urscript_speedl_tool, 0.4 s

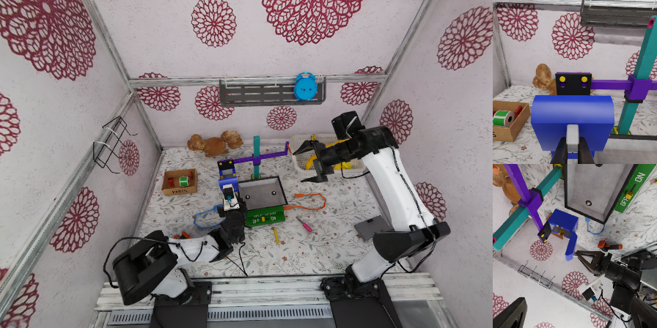R 175 532 432, -70 69 18, 22 44 -87, 90. L -75 667 425, -17 1 98, 98 -5 18, 10. Camera 881, -1 77 64, 100 2 0

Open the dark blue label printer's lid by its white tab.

speedl(in_tool([0.000, 0.000, 0.000, 0.00, 0.00, 0.00]), a=5) # right
rq_move(0) # right
speedl(in_tool([-0.001, 0.001, -0.001, 0.00, 0.00, 0.00]), a=5) # left
rq_move(235) # left
